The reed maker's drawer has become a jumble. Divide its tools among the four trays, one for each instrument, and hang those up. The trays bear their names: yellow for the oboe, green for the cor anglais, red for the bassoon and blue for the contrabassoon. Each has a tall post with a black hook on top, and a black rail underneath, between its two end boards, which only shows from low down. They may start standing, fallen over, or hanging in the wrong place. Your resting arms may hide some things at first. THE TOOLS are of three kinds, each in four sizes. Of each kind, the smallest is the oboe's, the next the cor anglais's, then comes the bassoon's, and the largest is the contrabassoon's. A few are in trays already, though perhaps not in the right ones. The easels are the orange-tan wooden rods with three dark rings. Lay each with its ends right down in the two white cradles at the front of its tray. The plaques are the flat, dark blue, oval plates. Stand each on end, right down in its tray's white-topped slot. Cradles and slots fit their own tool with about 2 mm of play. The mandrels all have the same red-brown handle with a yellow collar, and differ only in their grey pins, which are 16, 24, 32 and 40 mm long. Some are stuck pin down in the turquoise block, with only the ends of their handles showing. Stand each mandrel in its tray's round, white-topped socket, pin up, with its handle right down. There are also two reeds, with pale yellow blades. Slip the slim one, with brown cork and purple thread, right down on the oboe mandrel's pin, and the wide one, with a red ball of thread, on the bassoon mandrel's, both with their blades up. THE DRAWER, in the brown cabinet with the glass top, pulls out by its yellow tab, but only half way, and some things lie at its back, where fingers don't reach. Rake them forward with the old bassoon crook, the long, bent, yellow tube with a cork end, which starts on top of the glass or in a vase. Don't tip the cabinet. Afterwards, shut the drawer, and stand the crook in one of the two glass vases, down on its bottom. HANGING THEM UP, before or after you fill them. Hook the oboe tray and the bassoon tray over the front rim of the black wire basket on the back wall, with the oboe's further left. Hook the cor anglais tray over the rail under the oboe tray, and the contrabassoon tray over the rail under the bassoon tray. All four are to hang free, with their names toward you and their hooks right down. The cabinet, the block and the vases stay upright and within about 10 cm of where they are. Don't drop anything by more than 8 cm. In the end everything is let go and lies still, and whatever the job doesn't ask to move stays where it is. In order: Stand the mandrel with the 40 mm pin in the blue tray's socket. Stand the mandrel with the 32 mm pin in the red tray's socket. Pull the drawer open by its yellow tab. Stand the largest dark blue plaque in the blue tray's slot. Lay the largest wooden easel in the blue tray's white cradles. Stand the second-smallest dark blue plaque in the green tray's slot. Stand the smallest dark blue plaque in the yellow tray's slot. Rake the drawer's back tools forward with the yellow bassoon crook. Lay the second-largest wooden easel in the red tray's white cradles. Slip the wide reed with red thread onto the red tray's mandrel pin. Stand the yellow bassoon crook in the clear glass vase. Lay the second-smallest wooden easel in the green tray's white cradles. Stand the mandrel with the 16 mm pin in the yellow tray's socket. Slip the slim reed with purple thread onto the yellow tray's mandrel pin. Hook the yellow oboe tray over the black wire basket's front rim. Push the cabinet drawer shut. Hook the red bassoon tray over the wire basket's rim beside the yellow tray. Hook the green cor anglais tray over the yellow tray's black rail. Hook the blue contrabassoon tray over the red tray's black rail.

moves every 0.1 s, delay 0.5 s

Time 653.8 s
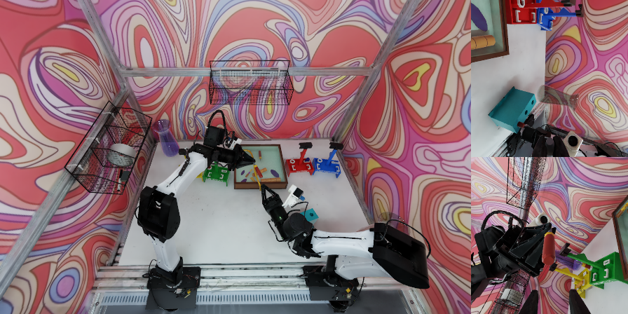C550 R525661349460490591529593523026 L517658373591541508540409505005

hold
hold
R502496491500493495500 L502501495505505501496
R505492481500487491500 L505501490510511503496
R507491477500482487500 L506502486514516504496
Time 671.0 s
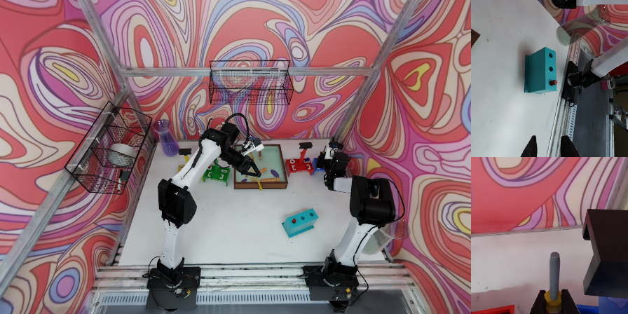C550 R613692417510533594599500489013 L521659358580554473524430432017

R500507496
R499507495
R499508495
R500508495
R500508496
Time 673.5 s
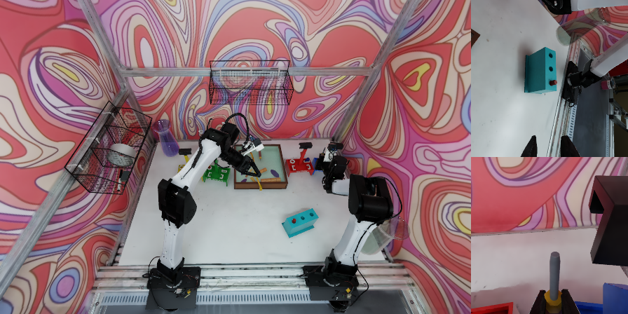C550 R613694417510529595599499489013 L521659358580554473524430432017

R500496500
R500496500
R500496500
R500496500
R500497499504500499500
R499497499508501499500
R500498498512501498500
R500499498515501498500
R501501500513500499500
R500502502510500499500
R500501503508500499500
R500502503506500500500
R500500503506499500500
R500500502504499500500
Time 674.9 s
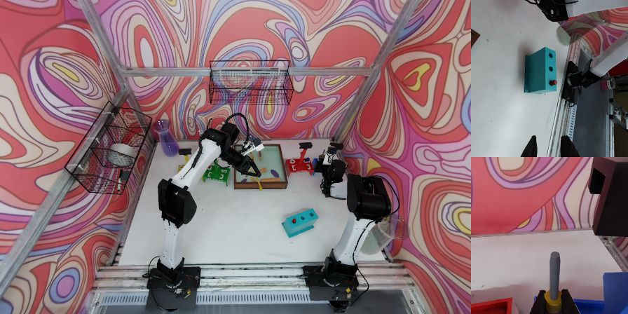C550 R613697415512522597599498488013 L521659358580554473524430432017

R500500502503499500518
R500500502503499500518
R499500503503499500511
R498497503504498500500
R498493503504498500500
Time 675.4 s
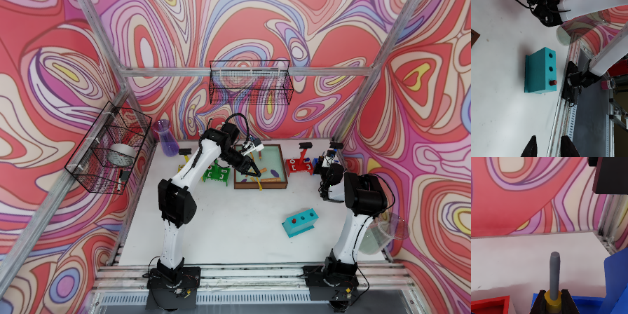C550 R613698415512518598599498488013 L521659358580554473524430432017

R498490503505498500500
R498485497504499500500
R497482490503499500500
R496484485
R496481484
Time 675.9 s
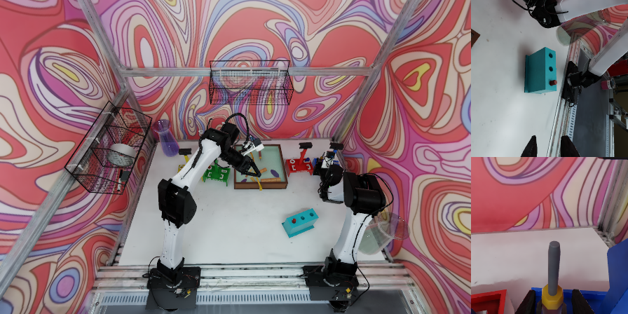C550 R613701415513519597599498487030 L521659358580554473524430432017

R497478487504499500500
R497480489504499500500
R497483490503499500500
R497483491503498500500
R497482491504498500500
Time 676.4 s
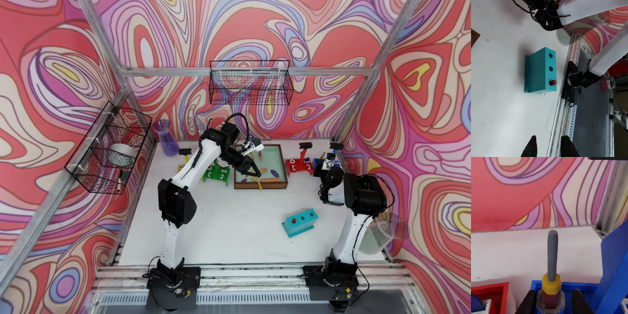C550 R613700411514519597599498487030 L521659358580554473524430432017

R497482491504499500500
R497483494504499500500
R497483497504499500500
R497483499504499500500
R497484499503499500500
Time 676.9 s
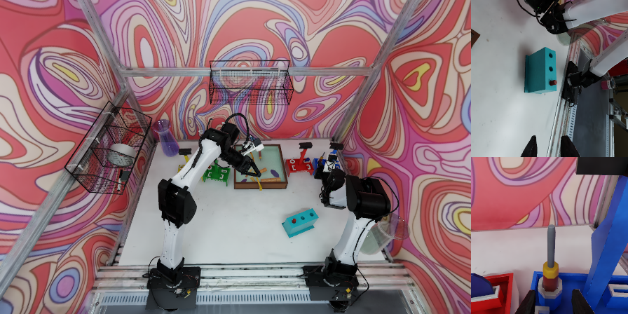C550 R613699407514519597599498487030 L521659358580554473524430432017

R497485499503499500500
R497487499
R498495499
R498502499
R499503500
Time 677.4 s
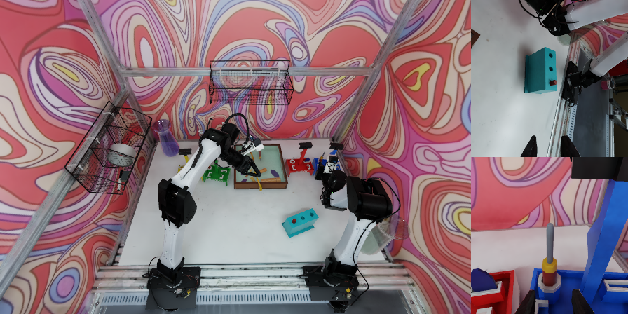C550 R613697406514518597599498486030 L521659358580554473524430432017

R499503500
R500502500
R500502500
R500502500
R500502500
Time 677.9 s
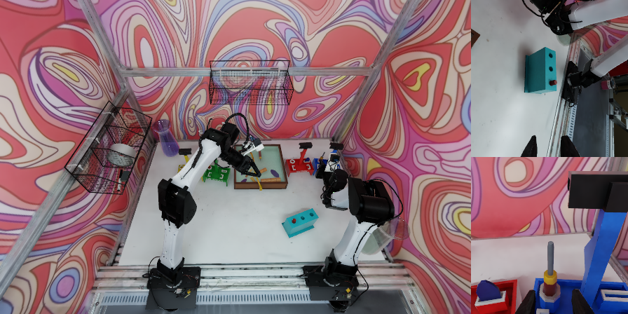C550 R612694406513515598599498487030 L521659358580554473524430432017

R500502500
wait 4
L507500489507500504512
L513500478513501509512
L520503470519501512506
L526503469524502512500
L519506483520499510500
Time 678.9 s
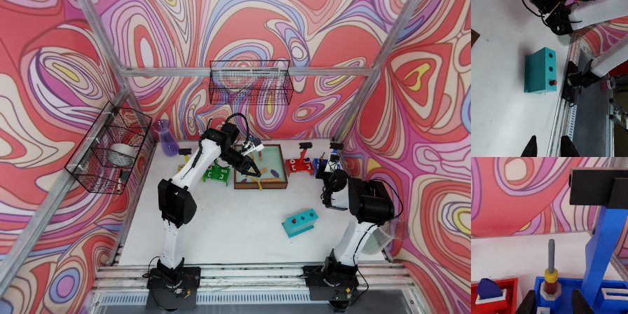C550 R612694406513516598599498487030 L521659358579554473524430432020

L518514492519497510500
L520522495519496510500
L521524493519496510500
L526522489520497509500
L528519492521496507500
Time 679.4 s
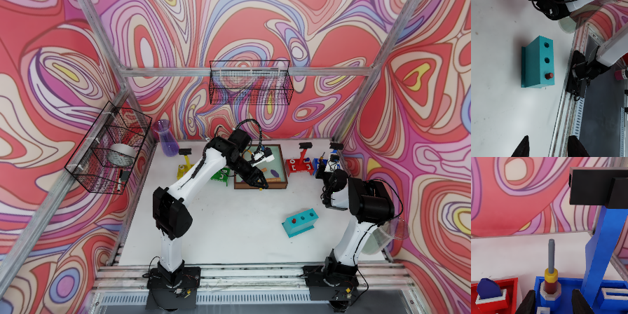C550 R612694406513516598599498487030 L528660342571567478525446419029

L528521494521495507500
L521514501517495505500
L522515503516495504500
L524519503516495504500
L527526500516495505500
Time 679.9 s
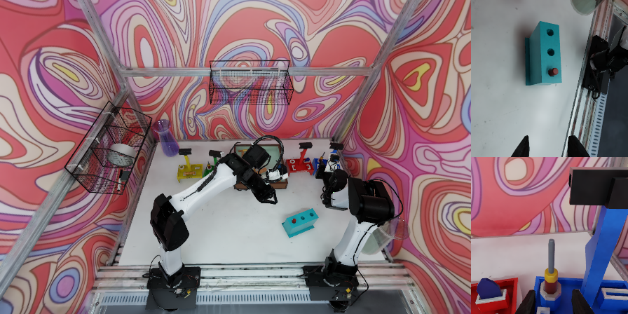C550 R612694406513516598599498487030 L536671333561579489529465411029

L524525499513496505500
L523526504512496504500
L520526508511495504500
L518525508510495504500
L518522506509496504500
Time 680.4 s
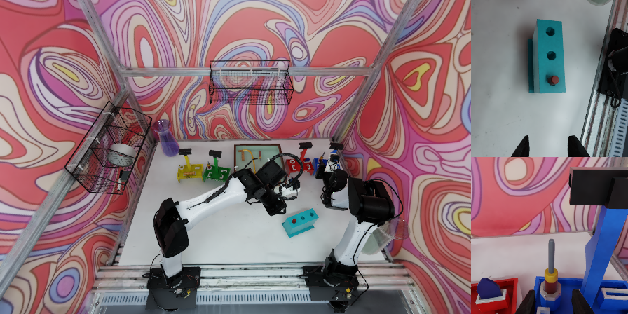C550 R612694406513516598599498487030 L543676328556583500530480407029

L515519505507496503500
L513517506507496502500
L512514507506496502500
L512514506506497502500
L512516505506497502500
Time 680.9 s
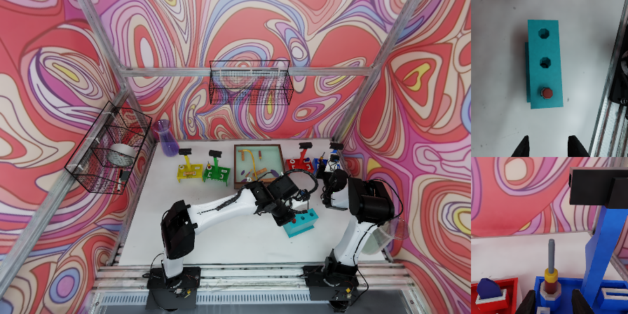C550 R612694406513516598599498487030 L550683325552585508530490405029

L513515505506497502500
L511511506505497501500
L509510507504497501500
L507508508504497501500
L507506508504497500500
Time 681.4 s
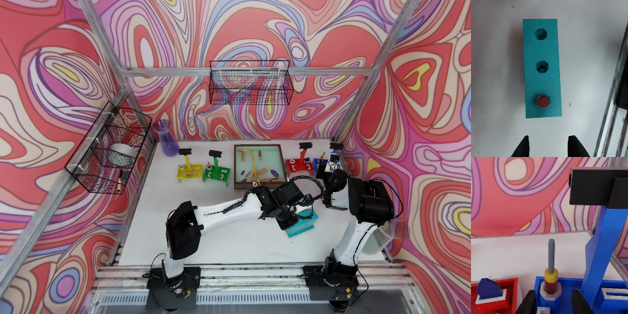C550 R612694406513516598599498487030 L552686324550586511531494405029

L507506508504497500500
L507506507504498500500
L506506506503498501500
L504503504
L503499502
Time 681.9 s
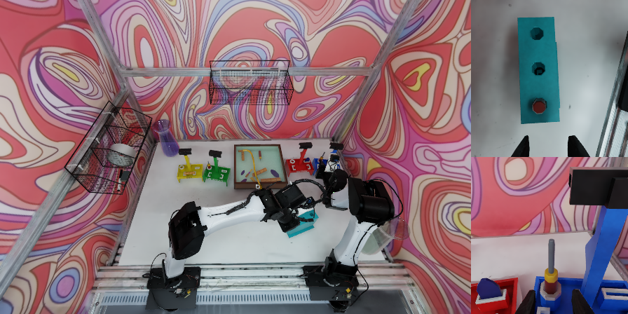C550 R612694406513516598599498487030 L553688324550586512531495405029

L503495501
L502495501
L501497500
hold
hold
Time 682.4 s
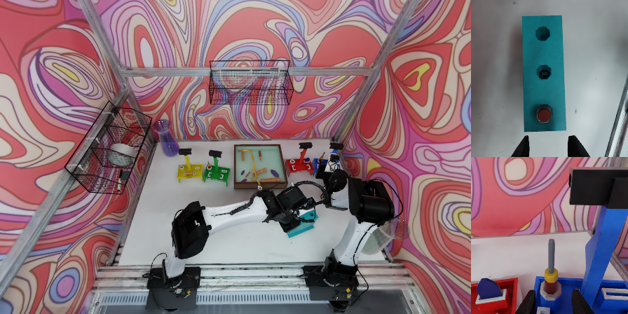C550 R612694406513516598599498487030 L554690325548586516533499406029

L503504502
L505508504498499500500
L507511505
L506513506498499501500
L504511505
L504509504
L504508503
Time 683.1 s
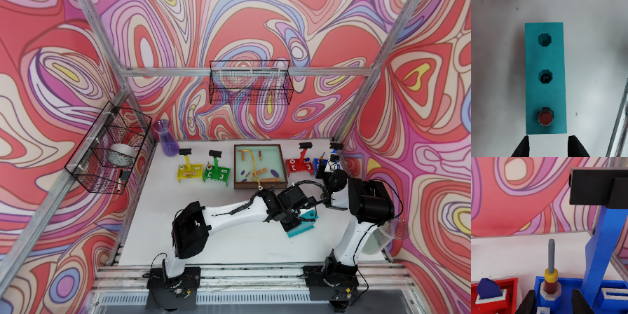C550 R612694406513516598599498487030 L556690326549586516533499406029

L505509504
L505510504
L504508503
L502505502
L501502502
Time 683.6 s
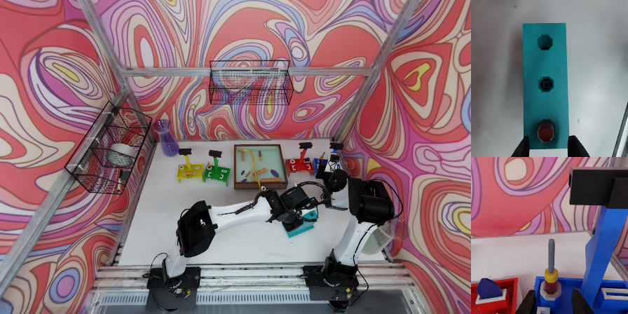C550 R612694406513516598599498487030 L557693327548586516533499406029

L501501502
L500502502
L500502502
L500503501
L499503501
